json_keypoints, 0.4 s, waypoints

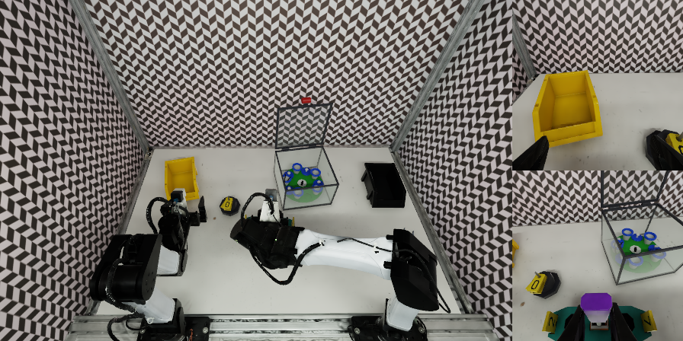R 291 27 201, 91 -6 -40, -7 -100 0, 21. L 373 303 129, 99 -1 -16, -1 -100 1, 94. Camera -117 62 886, 63 1 -77, 0 -100 -1
{"right": {"points": [181.3, 34.7, 248.9, 292.3, 47.6, 200.5, 289.5, 6.6, 200.6]}, "left": {"points": [254.5, 305.2, 148.1, 372.2, 246.4, 129.4, 373.7, 360.6, 128.8]}}

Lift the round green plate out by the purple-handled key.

{"right": {"points": [193.5, -8.0, 337.1, 296.8, 30.8, 288.3, 303.0, 7.0, 288.6]}, "left": {"points": [254.5, 305.2, 148.1, 372.2, 246.4, 129.5, 373.8, 360.6, 128.9]}}
